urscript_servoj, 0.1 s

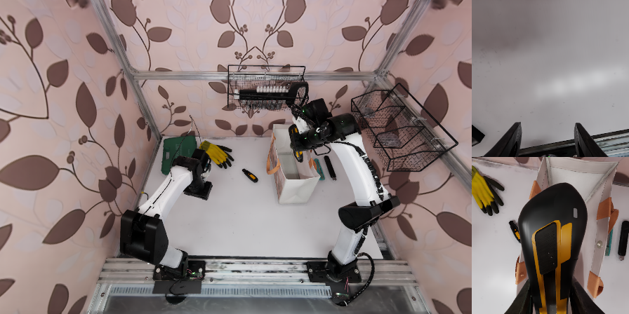R joints 23 107 135 -86 3 8, 389 -157 323, 50 15 -86, 24 -97 -3, 33. L joints -16 85 72 -72 0 0, 263 232 140, 8 -3 -100, -28 -96 0, 53. Camera -127 76 891, 62 1 -78, 1 -100 -1
servoj([0.4013, 1.8727, 2.3539, -1.5043, 0.0598, 0.1404]) # right
rq_move(165) # right
servoj([-0.2805, 1.4873, 1.2643, -1.2599, 0.0036, 0.0073]) # left
rq_move(109) # left

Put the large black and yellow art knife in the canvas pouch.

servoj([0.3748, 1.9288, 2.4077, -1.4440, 0.0763, 0.1776]) # right
rq_move(255) # right
